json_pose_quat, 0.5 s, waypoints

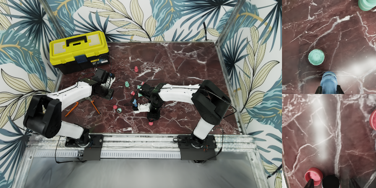R 133 -60 26, -21 17 -96, 97 -5 -23, 44. L 269 193 49, 31 -13 -94, -40 -92 -1, 16. Camera -159 -24 879, 46 2 -89, 1 -100 -2
{"right": {"position": [0.133, -0.060, 0.026], "rotation": [0.136, -0.725, -0.674, 0.021], "gripper": 0.044}, "left": {"position": [0.269, 0.193, 0.049], "rotation": [0.030, 0.964, -0.202, 0.167], "gripper": 0.016}}

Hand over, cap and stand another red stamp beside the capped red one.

{"right": {"position": [0.132, -0.063, 0.021], "rotation": [0.135, -0.727, -0.673, 0.035]}, "left": {"position": [0.263, 0.195, 0.031], "rotation": [0.024, 0.970, -0.203, 0.134], "gripper": 0.000}}
